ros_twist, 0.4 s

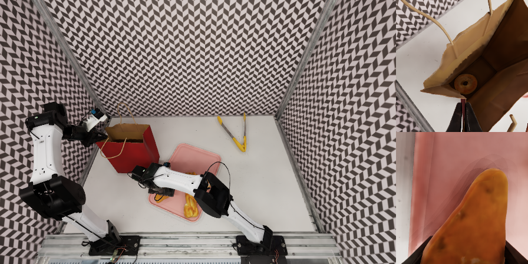R 225 117 26, 19 -5 -98, -15 -99 2, 75. L 370 361 270, 46 -43 -78, -68 -73 0, 2. Camera -104 -58 878, 63 1 -78, 0 -100 -2

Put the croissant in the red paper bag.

right_twist: {linear: {x: -0.001, y: 0.001, z: -0.002}, angular: {x: 0.01, y: 0.01, z: 0.00}}
right_gripper: {position: 0.062}
left_twist: {linear: {x: 0.000, y: 0.000, z: 0.000}, angular: {x: 0.00, y: 0.00, z: 0.00}}
left_gripper: {position: 0.001}
